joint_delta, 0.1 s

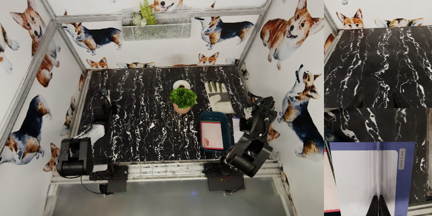R joints -40 71 50 -60 -5 -27, 184 -432 109, 16 -5 -99, -17 -98 2, 2. L joints 0 76 27 23 -2 3, 381 314 134, 90 4 -43, 2 -100 -6, 40. Camera -191 1 983, 52 1 -86, -3 -100 -3

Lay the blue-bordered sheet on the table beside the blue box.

R430573440674475398498 L500500500500500500499
